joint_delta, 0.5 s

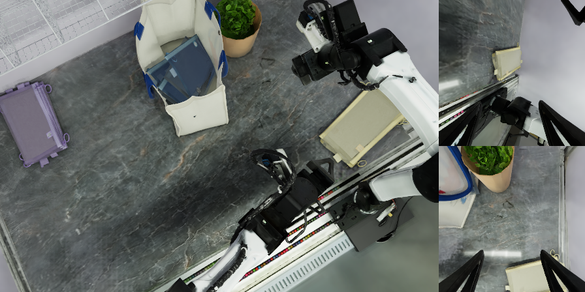R joints -3 85 77 -55 -2 -4, 361 -321 194, 45 1 -89, 0 -100 0, 89. L joints -76 102 62 10 0 -88, 122 -193 150, 19 -84 -51, 11 -50 86, 90. Camera 102 87 1010, 22 -13 -97, -51 -86 0

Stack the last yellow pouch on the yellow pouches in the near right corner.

R500500500500500502501 L500500500504500500500
